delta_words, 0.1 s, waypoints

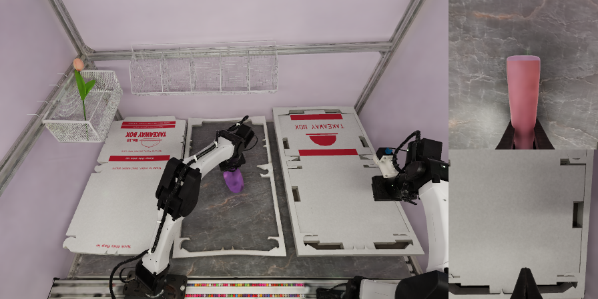R 442 665 335, 0 94 34, 100 0 0, 0. L -8 821 544, -11 94 31, 94 -1 34, 18. Camera 876, -3 79 61, 100 3 0

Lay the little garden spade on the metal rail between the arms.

R right 0 tipaway 0 L right 7 up 19 near 41 tipaway 1 cw 10 tipleft 1 close 18
